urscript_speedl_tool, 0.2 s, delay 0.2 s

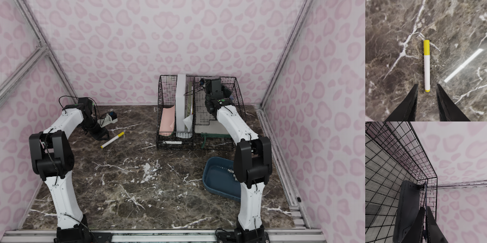R 209 618 709, 46 38 80, 47 -87 15, 2. L -388 812 586, 21 96 20, 71 -1 -71, 35. Camera 879, 1 76 65, 100 -1 0

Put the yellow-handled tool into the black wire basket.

speedl(in_tool([-0.142, -0.061, -0.234, 0.20, 0.15, -0.18]), a=5) # right
rq_move(255) # right
speedl(in_tool([0.000, 0.000, 0.000, 0.00, 0.00, 0.00]), a=5) # left
rq_move(151) # left
